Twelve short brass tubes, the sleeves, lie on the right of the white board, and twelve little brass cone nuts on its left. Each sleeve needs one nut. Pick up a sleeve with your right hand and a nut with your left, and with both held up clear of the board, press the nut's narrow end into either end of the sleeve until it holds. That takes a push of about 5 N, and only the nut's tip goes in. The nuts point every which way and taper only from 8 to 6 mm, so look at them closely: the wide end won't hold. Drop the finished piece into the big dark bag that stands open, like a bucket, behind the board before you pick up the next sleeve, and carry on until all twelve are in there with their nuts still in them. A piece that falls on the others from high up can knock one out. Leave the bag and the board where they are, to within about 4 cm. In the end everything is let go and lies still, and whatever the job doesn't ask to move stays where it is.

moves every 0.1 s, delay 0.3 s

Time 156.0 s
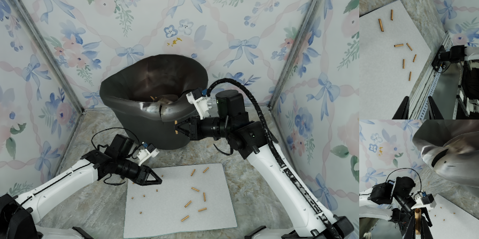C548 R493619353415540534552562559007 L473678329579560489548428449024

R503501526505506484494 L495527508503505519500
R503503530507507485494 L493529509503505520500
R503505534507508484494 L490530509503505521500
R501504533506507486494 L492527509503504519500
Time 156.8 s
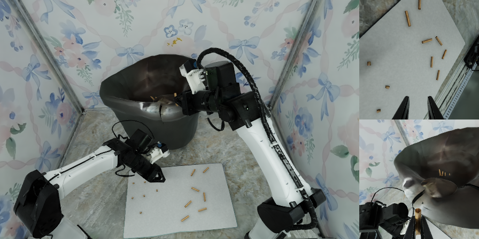C548 R493606369431547556572534560007 L473690337554584491563453438024

R494513549509509491494 L486529512503505522500
R493514550510508493494 L487529513502505522500
R491516551510507494494 L487530513502505522500
R490518551509507495494 L486531513503505522500
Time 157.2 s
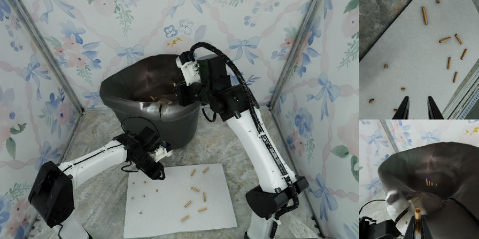C548 R492605380441546566580522556007 L471696343539592494567467433024

R489518549509506496494 L485531510502505522500
R488522548507506496494 L485532509502505522500
R487526546506505496494 L486533509502505521500
R487527543505504496494 L486533508502505521500
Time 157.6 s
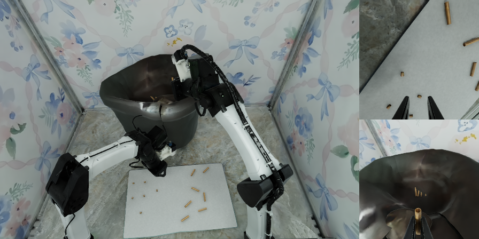C548 R489609393449543574585513552007 L470703349524597498568482429024

R486532540503503496494 L487525503501504516500
R486534538502502497494 L489516499500502512500
R487534535501502497494 L490509496499501508500
R490527526 L491507495498501506500
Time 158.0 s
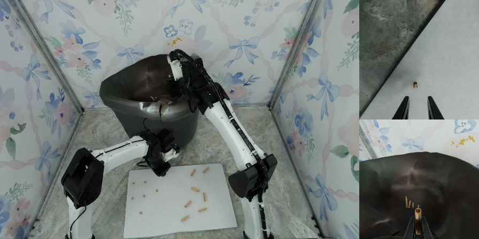C548 R486616405454541578588507548007 L469711354508600501567495426024

R492525522499501497494 L492507494497501506500
R493522518 L493507493497501505500
R493523517 L494507494497501505500
R494530515497500497494 L495506495497500504500
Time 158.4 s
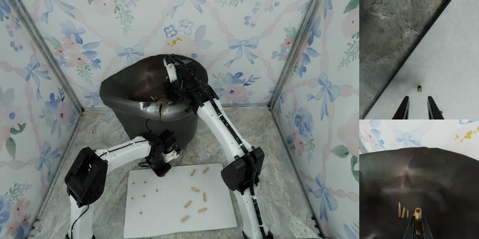C548 R483624414456542579589505546007 L468712355504600503566499425024

R494530515497500497494 L497504496498500502500
R494528514497500497494 L498501498
R494525514497500497494
R495522512498500497494
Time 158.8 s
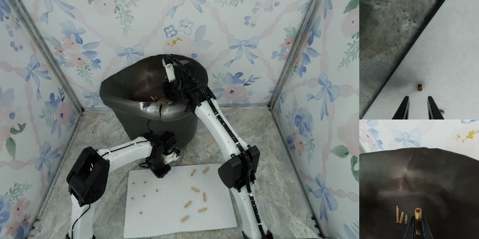C548 R481626416456541580589505546007 L467714353500600500566500425024

R496524511497500497494
R497527509496500497494
R497527509496500497494
R497525508496500497494
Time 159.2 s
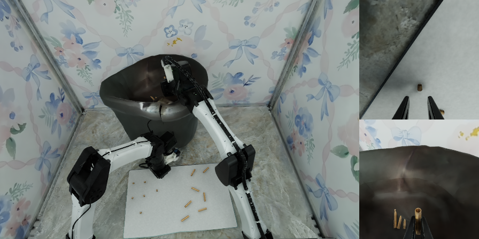C548 R480628419457541580589504546007 L466714353500600500566500425024

R498523507496500497494
R498521507496500497494
R498521506496500497494
R499522505496500497494
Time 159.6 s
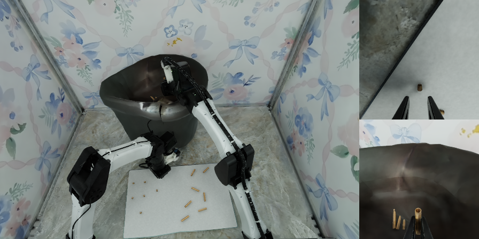C548 R480630420457542580589504546007 L466714353500600500566500425024

R499523504496500497494
R500518503497500498494 L501498501
R500509502 L501498501
R500501502 L501498502
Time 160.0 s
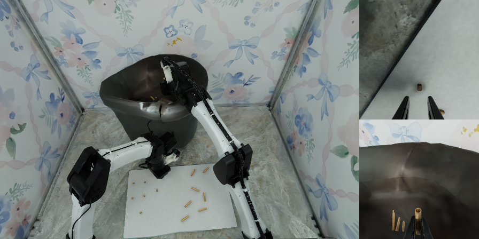C548 R479631421457543579589504546007 L466714353499600499566500425024

R500497502 L501498502
R500496502 L501498501
R500497502 L501498501
R501497501 L501498501
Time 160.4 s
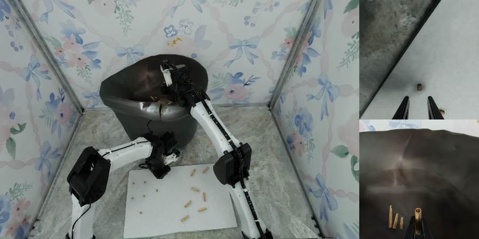C548 R479636421458546578589504546007 L466714353499600499566500425024

hold
hold
hold
hold
